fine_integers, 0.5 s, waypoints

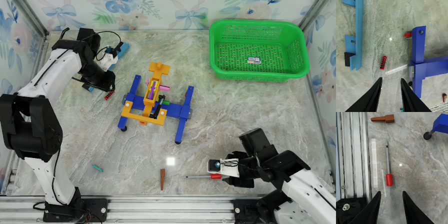R 116 -180 66, 4 42 -91, 100 -5 2, 45. L 416 229 97, 10 -17 -98, -39 -91 12, 40. Camera -2 0 844, 39 1 -92, 0 -100 -1
11607,-18019,6610,-20345,-19452,-4719,4546,41622,22916,9750,29316,-5883,1966,3982

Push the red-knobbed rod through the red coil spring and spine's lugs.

11174,-17712,6640,-19921,-19433,-4568,4594,42415,24719,7350,29536,-9005,1906,4004
